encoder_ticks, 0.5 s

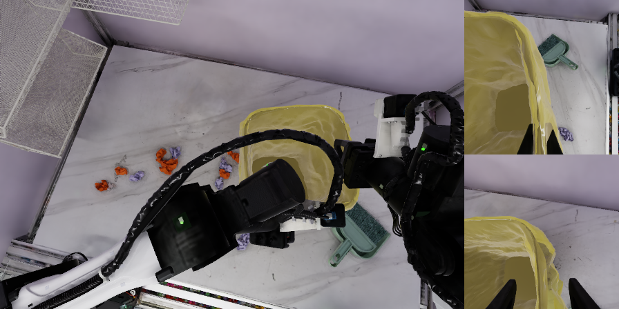R joints 14 93 106 -59 -5 2, 416 -187 328, 66 24 -72, 26 -96 -8, 53. L joints -51 112 125 -65 15 24, 274 -103 296, 16 -63 -76, -98 -18 -6, 6. Camera 234 1 770, 25 6 -97, 22 -98 0
2202,3104,3249,1379,1996,2071,53,1473,3318,3467,1303,2223,2324,6

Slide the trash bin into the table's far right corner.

2201,3113,3212,1381,1984,2059,54,1473,3318,3467,1303,2223,2324,0
